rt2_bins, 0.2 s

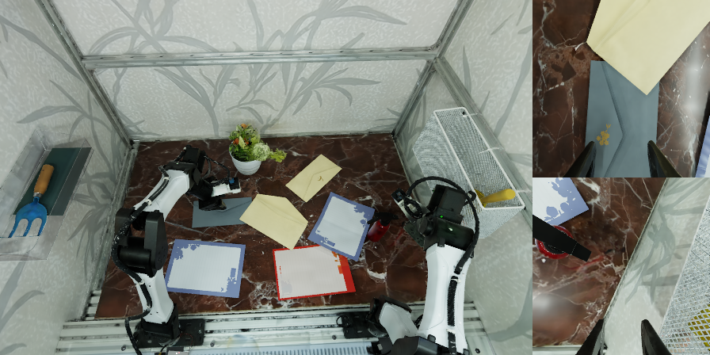R 228 -429 208, 47 -34 -81, 41 -73 54, 33. L 388 157 84, 9 -46 -88, -99 -11 -4, 44. Camera -110 21 968, 55 -2 -83, -4 -100 -1

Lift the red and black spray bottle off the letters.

0 127 132 112 151 113 124 170 126 116 136 100 124 135 134
